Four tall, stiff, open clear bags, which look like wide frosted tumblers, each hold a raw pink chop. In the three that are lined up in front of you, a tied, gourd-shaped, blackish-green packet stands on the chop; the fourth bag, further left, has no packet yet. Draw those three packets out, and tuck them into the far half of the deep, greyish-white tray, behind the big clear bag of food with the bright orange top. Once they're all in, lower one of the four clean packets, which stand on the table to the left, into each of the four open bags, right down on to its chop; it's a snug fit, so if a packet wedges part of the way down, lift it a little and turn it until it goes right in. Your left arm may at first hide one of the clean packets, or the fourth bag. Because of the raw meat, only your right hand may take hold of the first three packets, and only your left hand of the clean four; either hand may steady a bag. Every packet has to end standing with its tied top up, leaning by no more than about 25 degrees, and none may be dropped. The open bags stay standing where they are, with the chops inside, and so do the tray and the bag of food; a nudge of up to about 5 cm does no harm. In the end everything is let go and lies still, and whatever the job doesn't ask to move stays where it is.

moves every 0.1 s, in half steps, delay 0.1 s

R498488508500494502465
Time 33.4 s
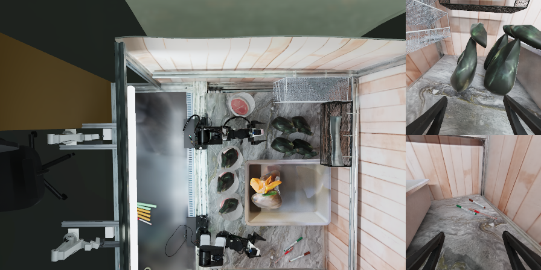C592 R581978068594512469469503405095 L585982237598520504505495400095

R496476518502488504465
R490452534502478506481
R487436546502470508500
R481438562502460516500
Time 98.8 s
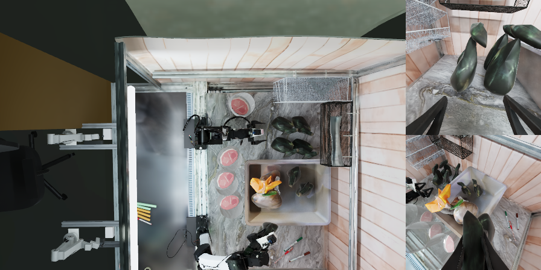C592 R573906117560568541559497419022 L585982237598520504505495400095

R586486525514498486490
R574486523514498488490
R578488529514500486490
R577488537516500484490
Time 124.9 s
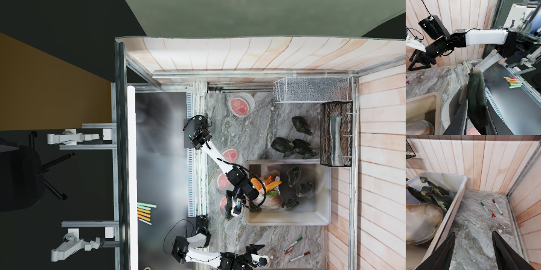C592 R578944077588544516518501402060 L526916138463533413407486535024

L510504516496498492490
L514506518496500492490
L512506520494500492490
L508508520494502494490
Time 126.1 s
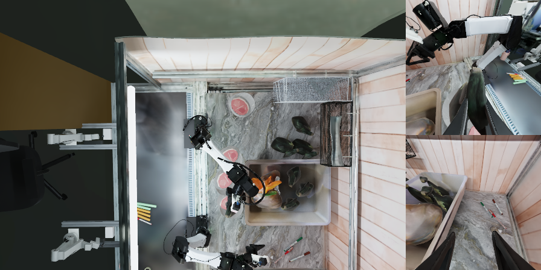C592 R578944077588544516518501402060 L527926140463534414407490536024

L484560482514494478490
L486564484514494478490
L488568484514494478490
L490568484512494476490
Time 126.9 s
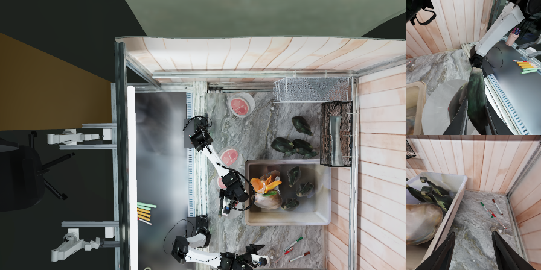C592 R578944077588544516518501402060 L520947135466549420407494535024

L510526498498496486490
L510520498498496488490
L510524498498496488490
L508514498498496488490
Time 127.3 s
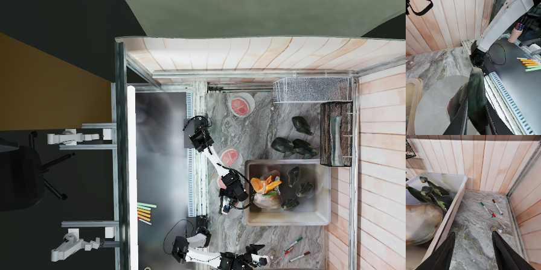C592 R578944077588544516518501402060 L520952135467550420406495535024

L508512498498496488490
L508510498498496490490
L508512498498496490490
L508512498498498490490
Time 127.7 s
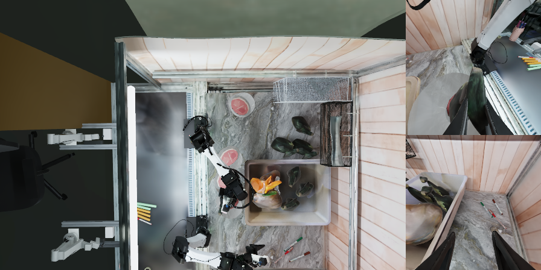C592 R578944077588544516518501402060 L520955135468550420406496535024

L508512500500496490490
L506510500502496492490
L506510502502496492490
L506510502504496494490
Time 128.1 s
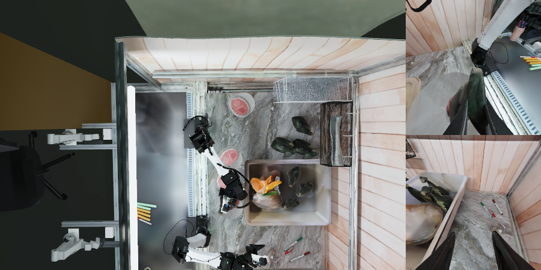C592 R578944077588544516518501402060 L520956135468549419406498535024

L506510502504496494490
L506508504504496494490
L506508504504496494490
L506508504504496494490
L506508504504496494490
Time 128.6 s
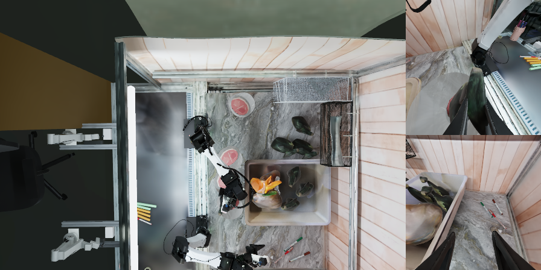C592 R578944077588544516518501402060 L520956135469549419406499535024

L508508504504496496490
L508506504
L506506502
L504506502
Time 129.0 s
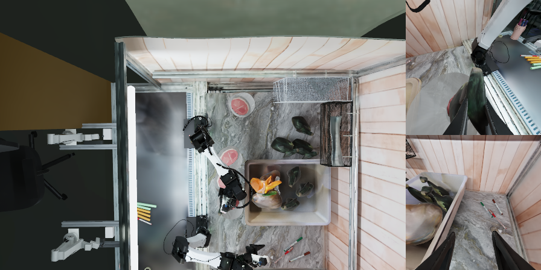C592 R578944077588544516518501402060 L520956135470550419406500535024

L504506502
L502506502
L502506502
L502506502
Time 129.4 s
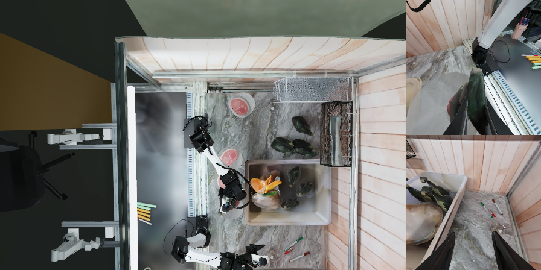C592 R578944077588544516518501402060 L520956135470550419406501535024

L502504502
L500504500
L500504500
L500504500
L500504500
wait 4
L500504500500500502537
L500504500500500502537
L498502500500500502530
L494500500
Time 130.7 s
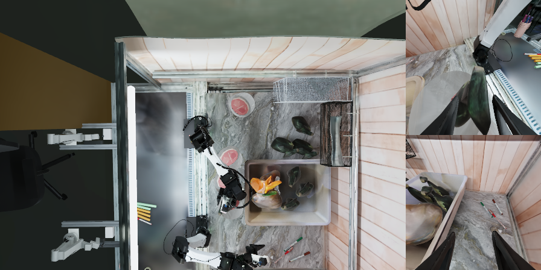C592 R578944077588544516518501402060 L521957135473551419406502533058

L492500500500504506500
L492500500500504506500
L492500500498504504500
L494500500498504504500
L494500500
L496500500
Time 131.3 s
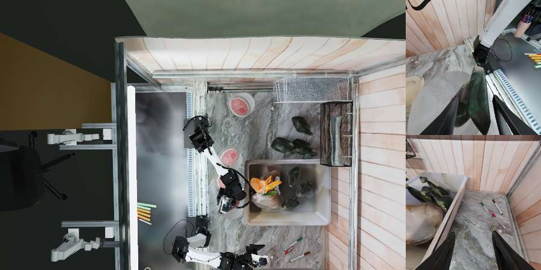C592 R578944077588544516518501402060 L521957135472551419406502534059

hold
hold
hold
hold
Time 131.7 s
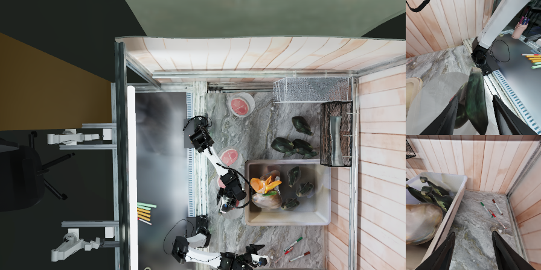C592 R578944077588544516518501402060 L520957135470550419406501535059

hold
hold
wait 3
L506480518
L512460534
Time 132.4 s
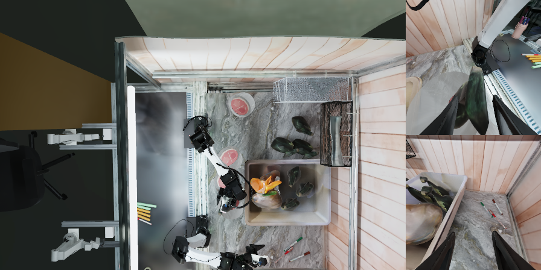C592 R578944077588544516518501402060 L520957135470550419406501535059

L523428564500498500500
L527390586498496498500
L533368602496486494500
L534376612498476494500
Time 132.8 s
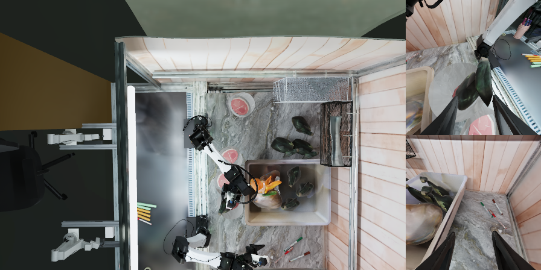C592 R578944077588544516518501402060 L528951143475552418404499529059

L529412604502468498500
L529442592506464502500
L519464564506472504500
L529468558508464502500
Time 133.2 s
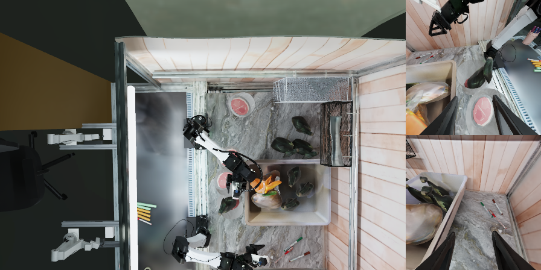C592 R578944077588544516518500402060 L536937158490551414401501513059

L539466559508456500500
L551462569506446498500
L557460573506442496500
L559468569506440498500
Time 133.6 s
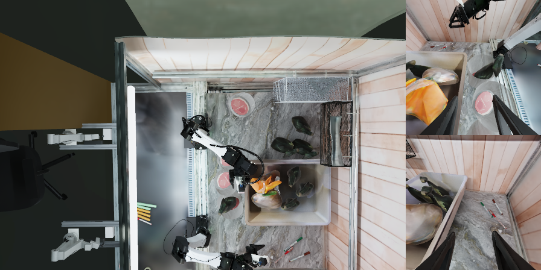C592 R578944077588544516518500402060 L543935167506553415400499492059

L563476567508440500500
L567482565508440500500
L569482567506438498500
L569478565506438496500
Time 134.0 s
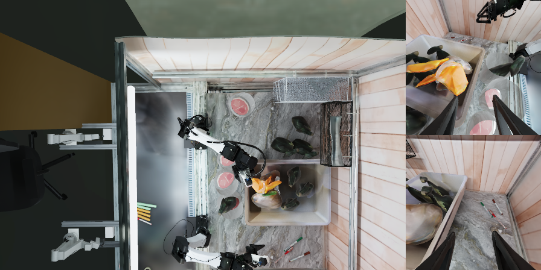C592 R578944077588544516518500402060 L552934176527557422406497466059

L571476565504438494500
L573480563504436494500
L577482561504436494500
L579486559504434494500
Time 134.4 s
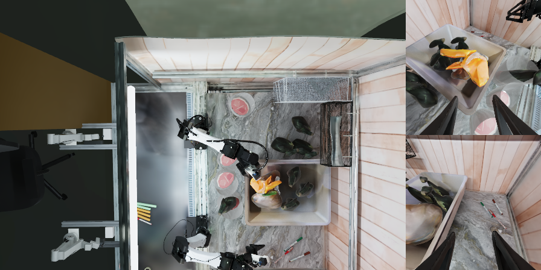C592 R578944077588544516518500402060 L561935184546560434419497441059

L581492559504434494500
L585498557504432494500
L587500557504432494500
L587502555504432494500
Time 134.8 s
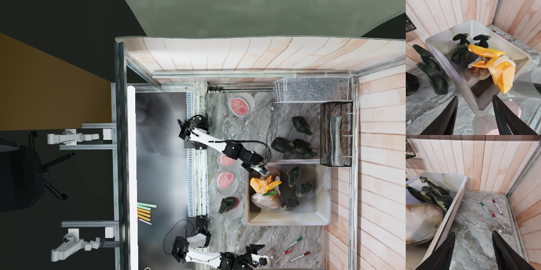C592 R578944077588544516518500402060 L571937191561563451438498421059

L587502553504432494500
L585498549502432492500
L585492547502432490500
L585482545500432486500
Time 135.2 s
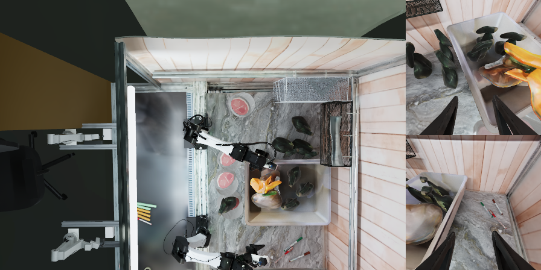C592 R578944077588544516518500402060 L583945197568568473464499407059

L585478541500432486500
L581482537500432486500
L578486533500432486500
L554478527502448486500
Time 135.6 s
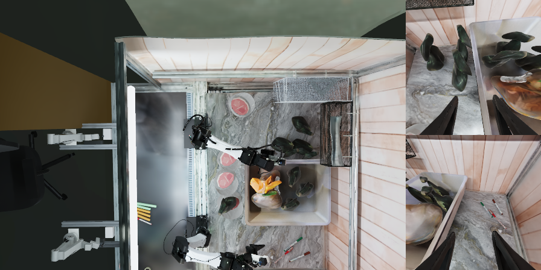C592 R578944077588544516518500402060 L595949201572569494492501400059

L546478525502452486500
L542476523502454486500
L542478521502456488500
L526484520504464492500
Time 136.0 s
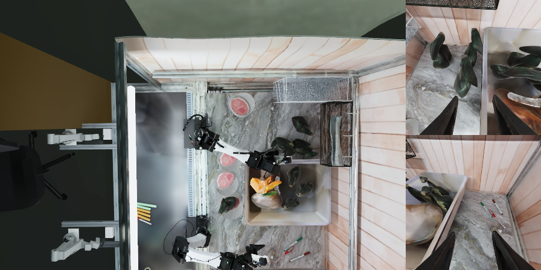C592 R578944077588544516518500402060 L603951202573567509512500401059

L518486520506468494500
L514482518506470494500
L516480514506472492500
L514484514506474494500
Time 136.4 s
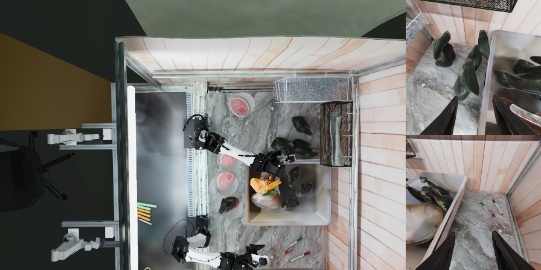C592 R578944077588544516518500402060 L607953203572568517524499403059

L510486514508476496500
L510484514508476494500
L510484514508478494500
L504482514508482494500
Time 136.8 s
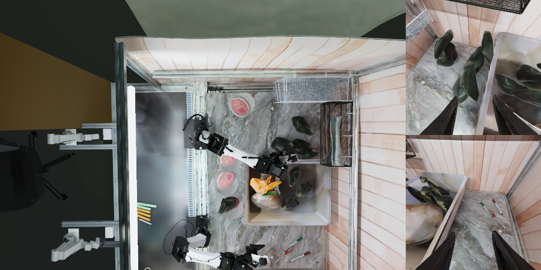C592 R578944077588544516518500402060 L610955203570568522532499405059

L502478512508486494500
L498474512510488494500
L498472512510490494500
L498474510510490494500
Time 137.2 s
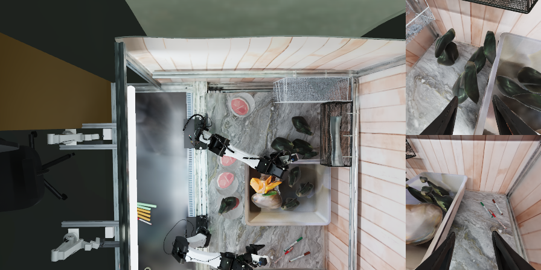C592 R578944077588544516518500402060 L611956204569568525535499406059

L496476510510492496500
L498480508508492496500
L498488510506494498500
L498496508504496498500
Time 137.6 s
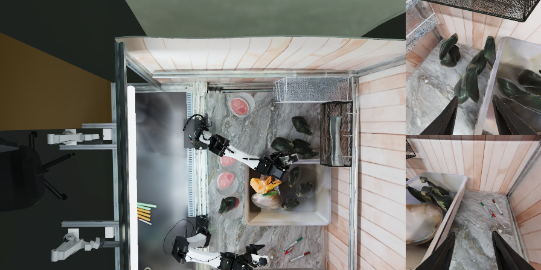C592 R578944077588544516518500402060 L611953204570566528537500407059

L498502506
hold
hold
L500504500
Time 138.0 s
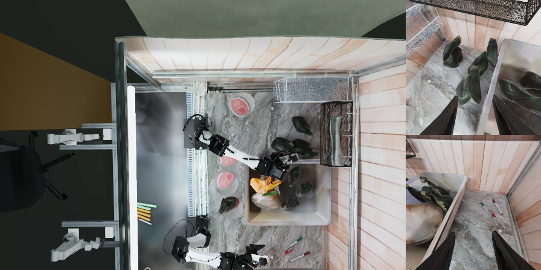C592 R578944077588544516518500402060 L611952205570565530539501408059

hold
L500504500
L500504498
hold
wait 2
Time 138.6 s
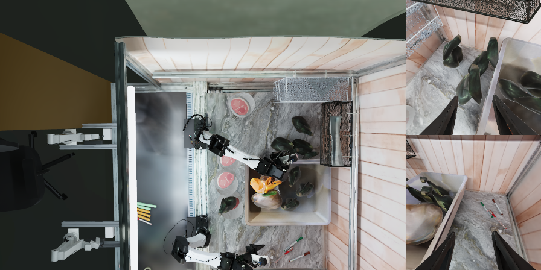C592 R578944077588544516518500402060 L610953205570565530539502408059

hold
hold
L510516506500496500500
L520530512500494500500
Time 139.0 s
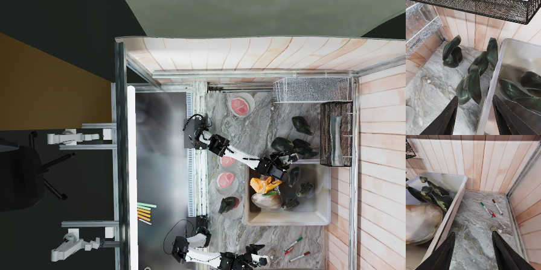C592 R578944077588544516518500402060 L611953205570565530539501408059

L522534514500494502500
L524540514
L524538516
L522532516
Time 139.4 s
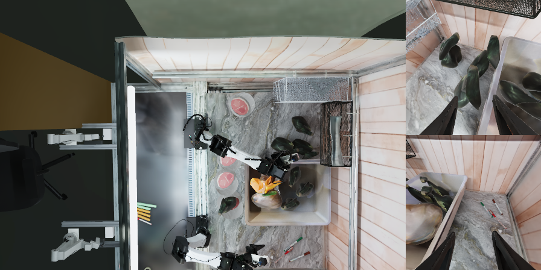C592 R578944077588544516518500402060 L613957205569565531540502408059

L520528512
L518524508500498500500
L518522506
L518524506
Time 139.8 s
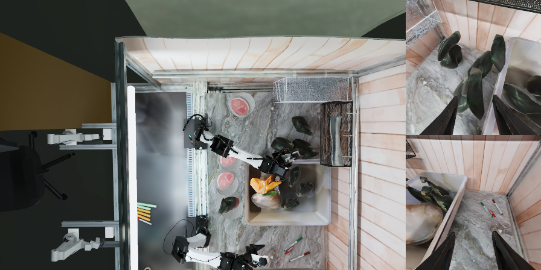C592 R578944077588544516518500402060 L615959207569565532541501409059

L516524508
L514524510
L510520508500500504482
L508516506500502504482
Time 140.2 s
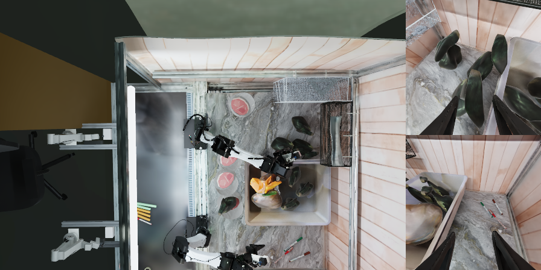C592 R578944077588544516518500402060 L617961208569564533542501409055

L506514504500502504490
L506512502
L506512502
L506512502
L504512502500502502460
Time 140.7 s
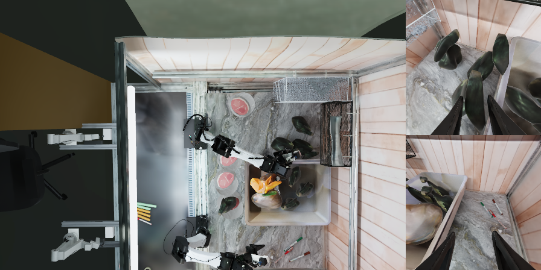C592 R578944077588544516518500402060 L617962208569565533542501409042

L504506500500502502460
L502500500500500500474
L502500500500500500477
L502500500500500500477
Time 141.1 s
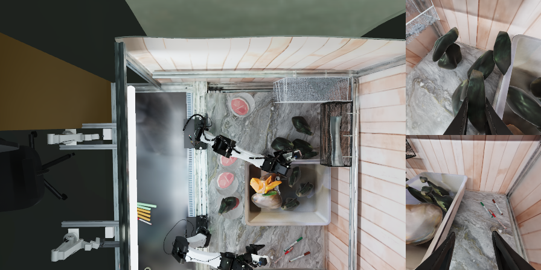C592 R578944077588544516518500402060 L618963208569565532542501409023

L502500500500500500477
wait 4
L488478506
L476456512
L450416521500506498490
L426378527500512498490
L428380525500510496490
L416354523500518488490
L410344519500524484490
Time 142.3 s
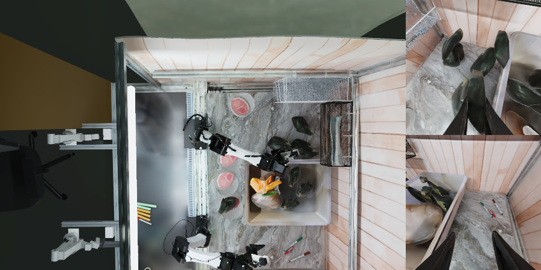C592 R578944077588544516518500402060 L611956210567568528536503407023

L426376515502520486490
L418370511502528484490
L410370505500536482490
L394366499500548484490
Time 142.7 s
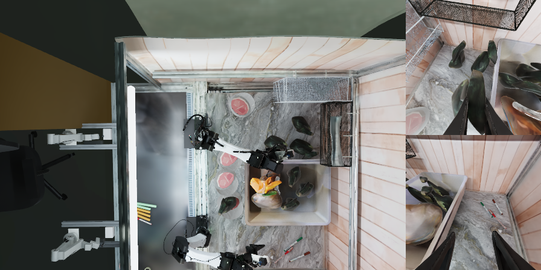C592 R578944077588544516518500402060 L601941211572567519524501403023

L416382501498536484490
L416378499498538480490
L414384491498542482490
L402372485496550482490
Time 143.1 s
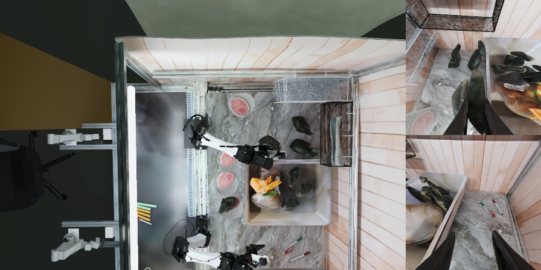C592 R578944077588544516518500402060 L589930211575566504504500400023

L420378489494538478490
L414368487492540474490
L408372483492546474490
L394374477490552478490
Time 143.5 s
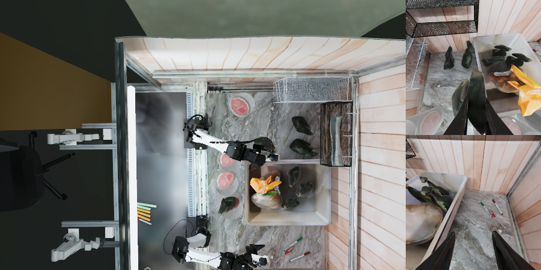C592 R578944077588544516518500402060 L578919208574566487484499401023

L384370474490556476490
L408392479490542476490
L410408475490542478490
L410422473490542482490
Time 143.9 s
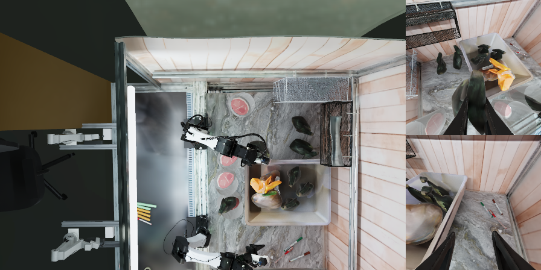C592 R578944077588544516518500402060 L566907205571563469462496407023

L418426475492538482490
L410424469488542478490
L402428465488546478490
L408434467488542480490
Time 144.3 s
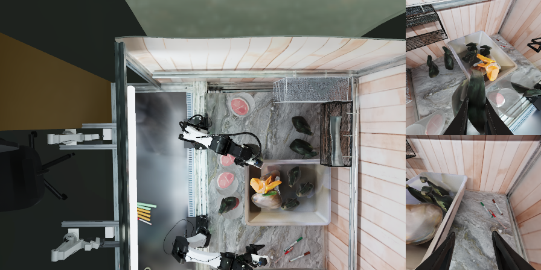C592 R578944077588544516518500402060 L557904202564564456447494415023

L401434461486544478490
L397438455484548478490
L409444459484544478490
L409446453482546480490
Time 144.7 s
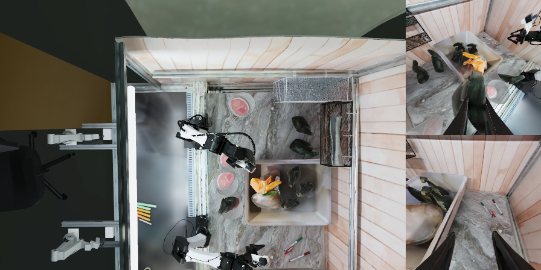C592 R578944077588544516518500402060 L546901197554562443432492427023

L409448445482550480490
L425452455484542480490
L427454451482544482490
L427458447480548482490
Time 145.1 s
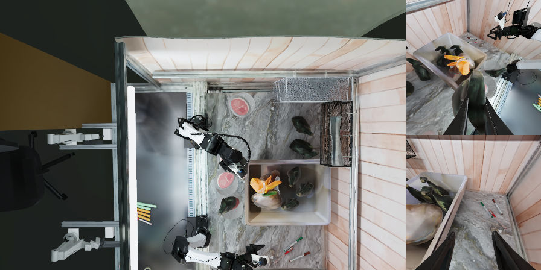C592 R578944077588544516518500402060 L536900190542560432419491442023

L423462433480556482490
L419466423476562484490
L427466421474562484490
L435468423472558484490
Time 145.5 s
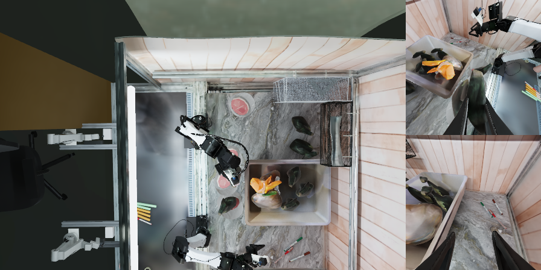C592 R578944077588544516518500402060 L527902181523560423408488463023

L451460443472544482490
L459460451472538484490
L465458454474536484490
L467468462476530484490
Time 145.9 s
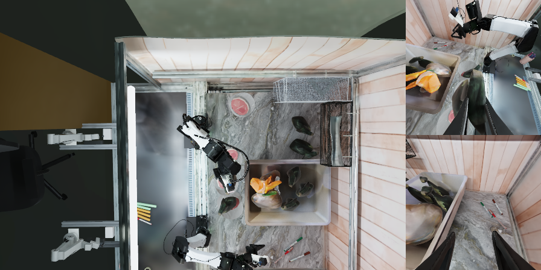C592 R578944077588544516518500402060 L522903173508557418403487482023

L470476468476526488490
L474482482478518488490
L474474492476514486490
L470464496474514482490
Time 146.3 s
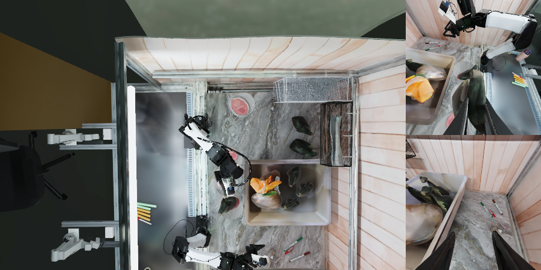C592 R578944077588544516518500402060 L522909169501557418402485489023

L468458498472514482490
L470458498474512482490
L472462496476512484490
L474464496476512484490
